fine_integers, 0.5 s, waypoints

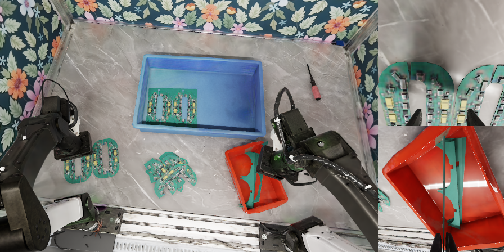R 171 -185 127, 3 23 -97, -17 -96 -23, 2. L 191 363 36, 6 0 -100, 34 -94 2, 45. Camera -10 16 824, 38 2 -92, 10 -99 2
17093,-18480,12724,-29001,2496,-89,171,19133,36291,3623,30851,5376,864,4460

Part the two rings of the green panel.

17137,-18464,12678,-28973,2496,-134,0,21890,39467,3964,30146,8478,-92,4392
